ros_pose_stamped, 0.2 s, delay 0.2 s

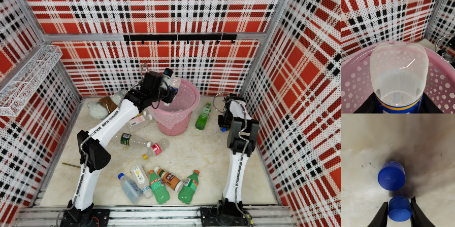R 460 -396 22, 2 0 -100, -19 -98 0, 30. L 508 -78 294, 70 -53 -48, -60 -80 0, 50. Camera -122 -72 878, 64 0 -77, -1 -100 0
right_pose: {position: {x: 0.4599, y: -0.3959, z: 0.0221}, orientation: {x: 0.995, y: -0.096, z: 0.009, w: 0.002}}
right_gripper: {position: 0.0298}
left_pose: {position: {x: 0.5082, y: -0.0781, z: 0.2941}, orientation: {x: 0.816, y: -0.270, z: 0.484, w: 0.162}}
left_gripper: {position: 0.0497}

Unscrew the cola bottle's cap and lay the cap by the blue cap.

right_gripper: {position: 0.0000}
left_pose: {position: {x: 0.5072, y: -0.0771, z: 0.2915}, orientation: {x: 0.819, y: -0.271, z: 0.480, w: 0.160}}
left_gripper: {position: 0.0087}
